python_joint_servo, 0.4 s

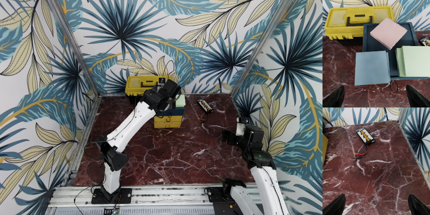R joints -7 42 43 -38 1 0, 259 -340 206, 77 -12 -62, -15 -99 0, 94. L joints -44 111 129 -72 -30 -34, 394 47 314, 70 1 -71, -1 -100 -1, 93. Camera -101 67 882, 62 -3 -78, -2 -100 2
right.servo_j([-0.126, 0.726, 0.748, -0.664, 0.013, 0.008])
right.gripper.move(0.094)
left.servo_j([-0.764, 1.934, 2.254, -1.248, -0.520, -0.585])
left.gripper.move(0.093)

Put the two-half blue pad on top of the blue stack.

left.servo_j([-0.991, 1.571, 1.691, -0.890, -0.888, -0.623])
left.gripper.move(0.094)
